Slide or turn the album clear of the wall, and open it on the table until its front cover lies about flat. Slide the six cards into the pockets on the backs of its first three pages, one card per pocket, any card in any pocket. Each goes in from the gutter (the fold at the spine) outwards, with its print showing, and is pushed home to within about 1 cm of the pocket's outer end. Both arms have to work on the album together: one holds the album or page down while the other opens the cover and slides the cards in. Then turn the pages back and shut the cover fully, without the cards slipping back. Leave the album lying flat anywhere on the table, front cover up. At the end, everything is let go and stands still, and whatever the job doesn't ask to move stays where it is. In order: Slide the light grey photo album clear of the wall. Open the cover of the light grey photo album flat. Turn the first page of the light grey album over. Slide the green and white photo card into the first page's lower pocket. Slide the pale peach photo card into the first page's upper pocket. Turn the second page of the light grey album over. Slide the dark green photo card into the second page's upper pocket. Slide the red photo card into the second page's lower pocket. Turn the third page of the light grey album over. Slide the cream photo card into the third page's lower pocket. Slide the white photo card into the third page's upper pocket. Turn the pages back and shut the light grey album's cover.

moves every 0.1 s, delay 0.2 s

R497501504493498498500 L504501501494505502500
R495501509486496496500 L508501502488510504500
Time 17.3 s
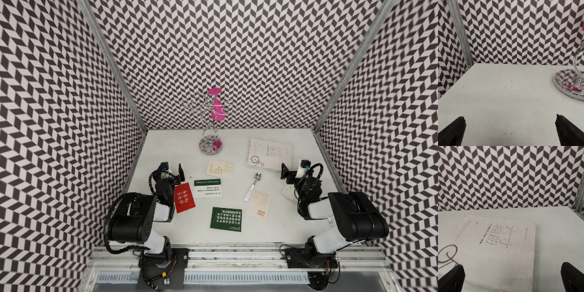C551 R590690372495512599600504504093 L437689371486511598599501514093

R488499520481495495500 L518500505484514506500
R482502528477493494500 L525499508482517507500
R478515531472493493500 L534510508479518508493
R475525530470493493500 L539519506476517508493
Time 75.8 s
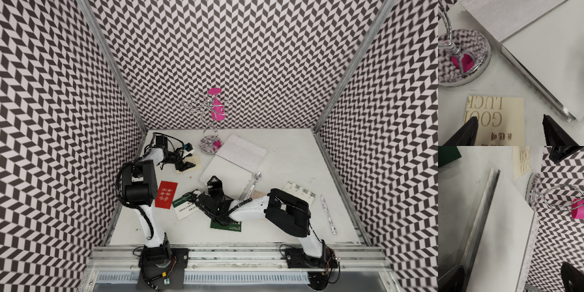C551 R493705353492544590493410543093 L463703386574561530534505406067

R503501503
R500499503501501501500
R499497504
R498494507501501502500
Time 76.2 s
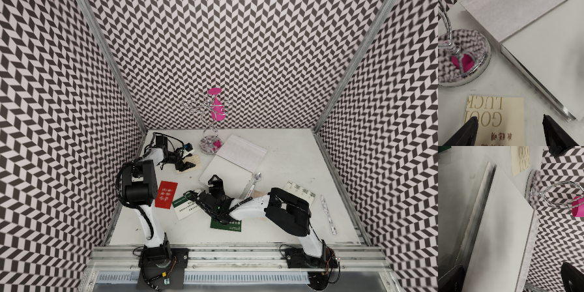C551 R494705354493544590494410543093 L463703386574561530534505406067

R498491510502502503500
R498489512502502504500
R498487514502503504500
R498475510508500501500
R499463505513497498500
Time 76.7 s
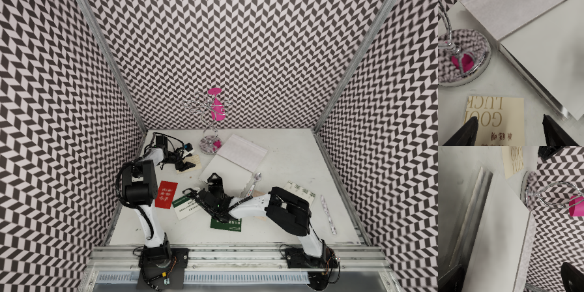C551 R493702356493543590497410542093 L463703386574561530534505406067

R500461501515496497500
R505456502519498498500
R507456504521500499500
R511456508522500500500
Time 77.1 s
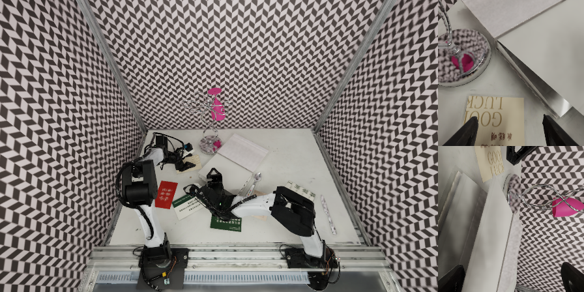C551 R492692358491534594496406533093 L463703386574561530534505406067

R513454512522500502500
R517454518520500503500 L508502496
R521454525518501504500 L515504491500499500500
R520461524514501503500 L517503490
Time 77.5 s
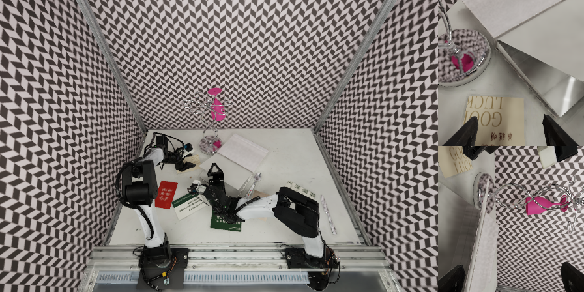C551 R494681360489515598494401515093 L463703386574561530534505406067

R518468525509498502500 L525497491504498501500
R516475526504496501500 L531487495508498501500
R513482525501495500500 L529483498509498501500
R512489527496495498500 L531486500509498501500
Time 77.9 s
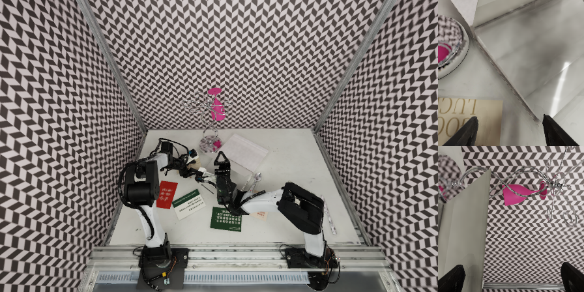C551 R502669369494503600498400503093 L470710379574562525534497406067

R509494529492495497500 L531492501508497500500
R505497525490495498500 L527495500508496500500
R507499529488495498500 L522503503508496500500
R508503531485494498500 L515508508509496500500
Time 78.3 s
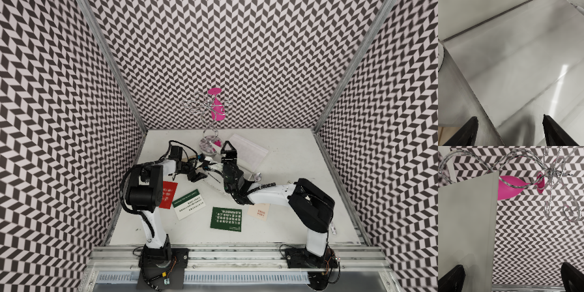C551 R509663378495505600497400505093 L481713373574563524533498405067

R507507528485494498500 L511512508507496500500
R510512530484494498500 L507511506504497501500
R510516530483494498500 L503511504501497502500
R508517528484494498500 L501511502499497502500
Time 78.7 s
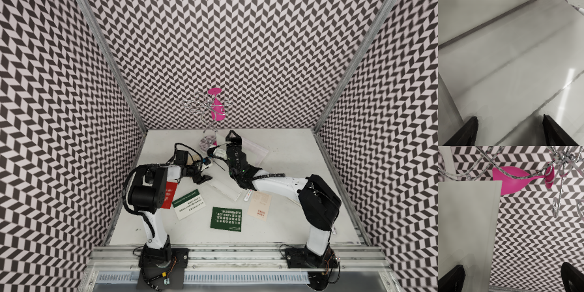C551 R514659389495516599497401516093 L486714374575559530534505406067

R509523531484495499500 L500511501499497503500
R507534532482495498500 L499511500499498503500
R504542530482494497500 L499511500499498504500
R505551531481494496500 L499510499499499503500
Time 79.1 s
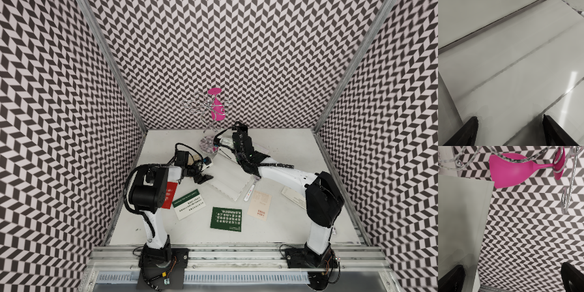C551 R521656399495526597498403526093 L487714375576558531535505406067

R506555530481494496500 L498510499498499503500
R504552527483495497500 L498510498498499503500
R504555526484495498500 L498510498498499503500
R503557524485495499500 L498510498498499504500
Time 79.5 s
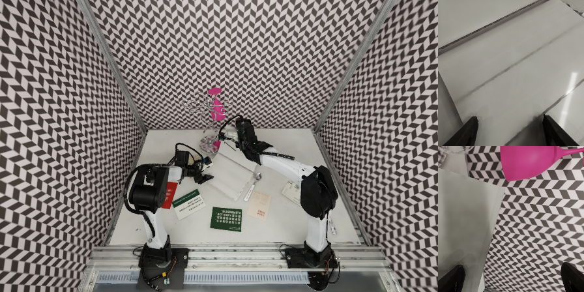C551 R526662410495538592496408538093 L487714375576557531535505406067

R501555522486495499500 L498510498498499503500
R501559520486496499500 L498510498498499503500
R500560517487496500500 L498510498498499503500
R498558515488496500500 L498510498498499504500
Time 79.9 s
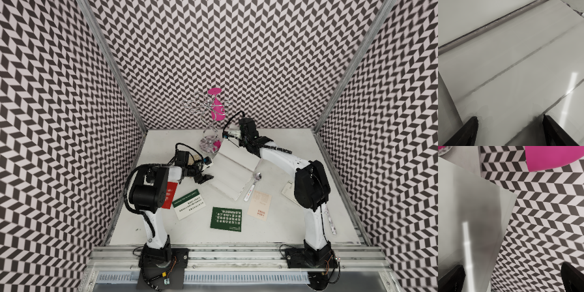C551 R530671418495548588494412547093 L487714375576557531535505406067

R497549510490496500500 L498510498498499504500
R495544506491496501500 L498510498498499503500
R494540504493497501500 L498510498498499503500
R493539504493497501500 L498510498498499504500
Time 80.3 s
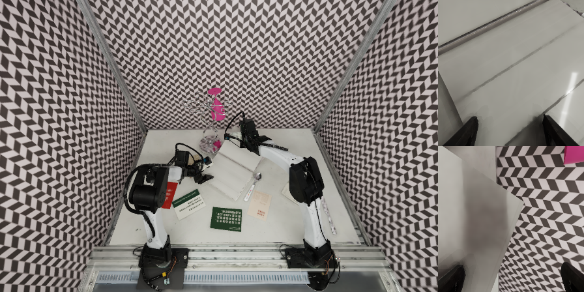C551 R532682422495555584493416554093 L487714375576557531535505406067

R494540504493497501500 L498510498498499504500
R495539504494497501500 L498510498498499503500
R496536504494498501500 L498510498498499503500
R495535504494498501500 L498510498498499504500
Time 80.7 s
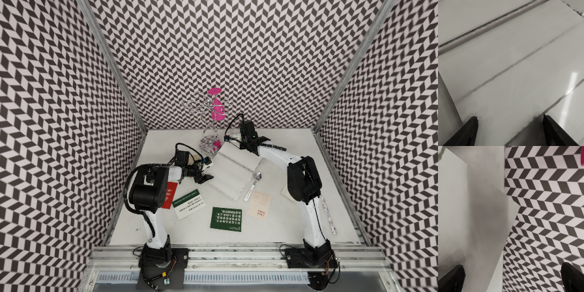C551 R532686422495557582493418557093 L487714375576557531535505406067

R495535504494498501500 L498510498498499504500
R495535503494498501500 L498510498498499503500
R496533502495498501500 L498510498498499503500
R496530502495498501500 L498510498498499504500
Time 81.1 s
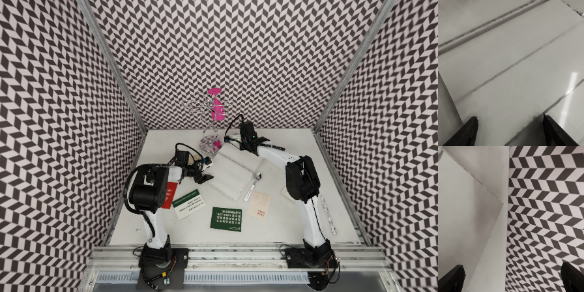C551 R532689423495558581493419558093 L487714375576557531535505406067

R495528501495498501500 L498510498498499504500
R495528501496498501500 L498510498498499503500
R495527501496497501500 L498510498498499503500
R495527501496497501500 L498510498498499504500
R496525501496498501500 L498510498498499504500
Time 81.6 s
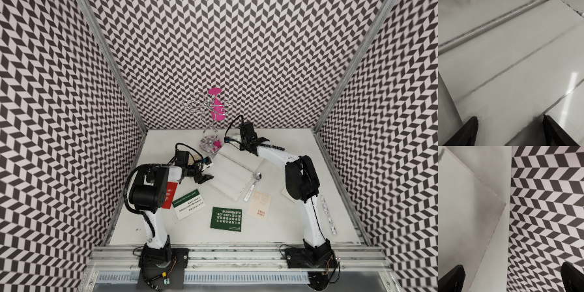C551 R532691423495559581493419559093 L487714375576557531535505406067

R498516501 L498510498498499503500
R498505500 L498510498498499504500
R499497501 L498510498498499504500
R500496500 L498510498498499503500
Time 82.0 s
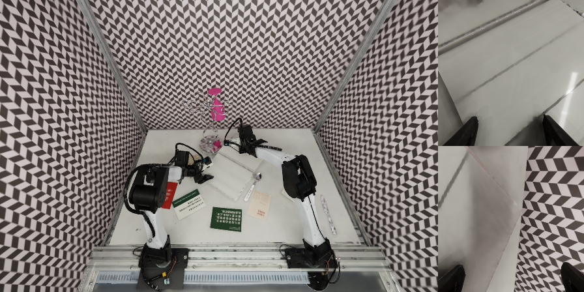C551 R531698423493563578492422562093 L487714375576557531535505406067

R500497500 L498510498498499503500
R501498500 L498510498498499504500
R501498499 L498510498498499504500
R501498499 L498510498498499504500
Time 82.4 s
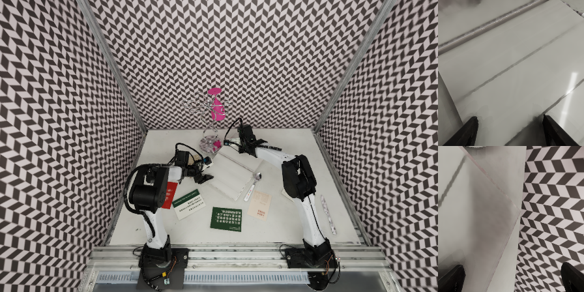C551 R531698423492562578493422562093 L487714375576557531535505406067

L498510498498499503500
L498510498498499503500
L498510498498499504500
L498510498498499504500
L498510498498499503500
R500498500 L498510498498499503500
R500497500 L498510498498499504500
R500497500 L498510498498499504500
R500480500 L498488498498499504500
R500462500 L498466498498499504500
R507450496505493501496 L485456502498500503500
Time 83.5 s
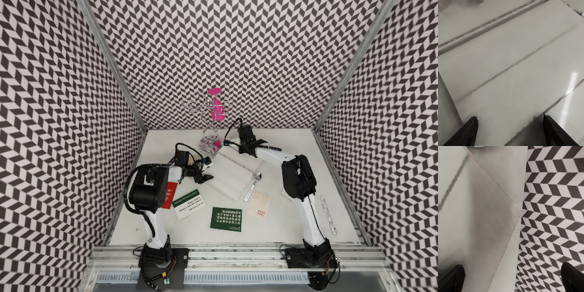C551 R531698423492562578492422562093 L487714375576557531535505406067

R515441491510487504500 L472446507500501502500
R527456483511483504477 L465450514504503500500
R531472483512482504479 L460460513505504498500
R528487483512482504489 L465470507504506497500
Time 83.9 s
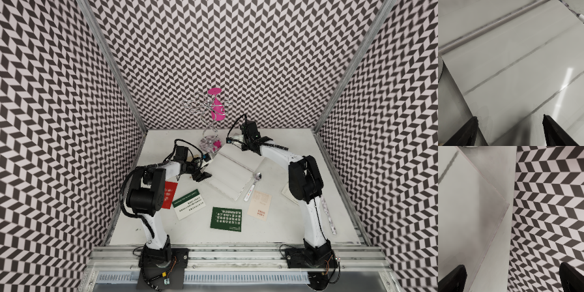C551 R535688420488560579491420560085 L483708376572563529536502407067

R522497483512481503484 L469478505503507496500
R519498483512481504484 L470483506503507496500
R520494484514482504491 L469486507503507496500
R510487490513486504500 L479484505503506495500
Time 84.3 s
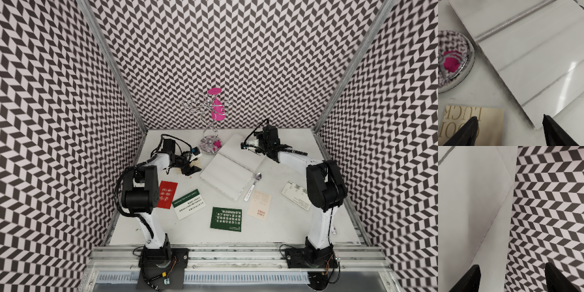C551 R549689413476556579487417554058 L470704380571564530535504407067

R510489490513486503484 L480485506504506495500
R511494489513485503484 L480488506504507495500
R518503483512484503492 L473491509505506495500
R514501488510488502500 L478489507505505495500
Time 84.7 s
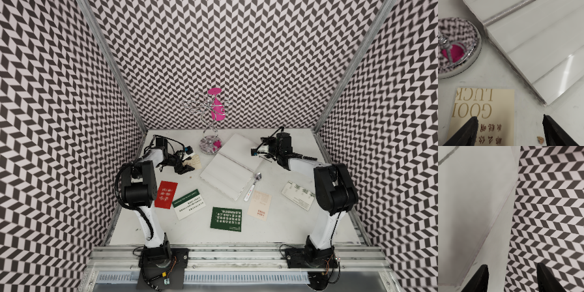C551 R558691408466549580485413547042 L461705382571565526532503405067

R512502489511487503491 L489485502505504495500
R510504489513485503491 L500480500505504495500
R514514484512483503495 L503478502505503495500
R511514489509487502500 L503478504505502495500
